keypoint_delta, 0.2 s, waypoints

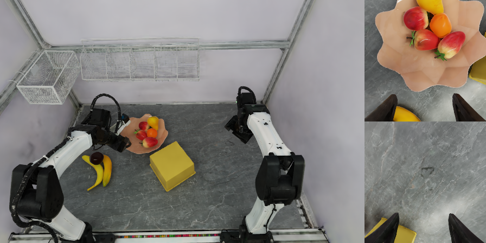R 238 727 520, 0 95 31, 75 21 -63, 66. L -280 758 506, 26 86 44, 84 3 -55, 73. Camera 892, 0 77 63, 100 1 0

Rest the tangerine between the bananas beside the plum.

R500500500503501497497499503 L542496523485511506471500499
